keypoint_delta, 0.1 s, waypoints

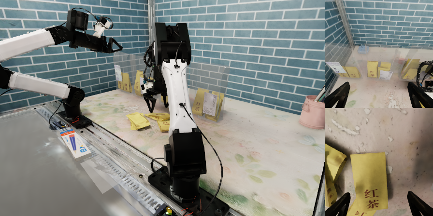R -15 330 796, -4 100 0, 72 3 69, 89. L -225 86 934, 66 27 70, 74 -4 -67, 92. Camera 377, 0 39 92, 100 0 0

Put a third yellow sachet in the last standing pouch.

R497517497504496486495505482 L499500499502499498495499503
